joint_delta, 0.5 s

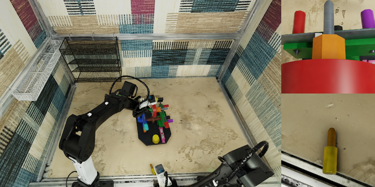R joints 112 97 50 -42 46 90, 19 -13 55, 66 26 -71, 35 -94 -1, 40. L joints -27 99 76 -31 35 51, 344 20 161, 16 -72 -68, -99 -8 -15, 22. Camera -147 70 872, 65 -2 -76, -4 -100 -1

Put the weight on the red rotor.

R500500500500500500499 L498501481514496497487
